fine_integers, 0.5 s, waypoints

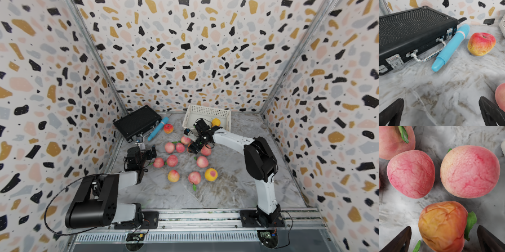R 384 22 54, 18 41 -89, 84 -53 -8, 84. L 365 316 81, 91 2 -42, 5 -100 5, 94. Camera -57 65 790, 64 -2 -77, -1 -100 2
38396,2238,5410,-24741,-13316,-5233,8375,36532,31632,8082,26292,1032,16874,9440

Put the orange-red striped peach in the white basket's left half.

38701,2880,2670,-24846,-13227,-5183,3981,36537,31634,8093,26289,1031,16879,9440
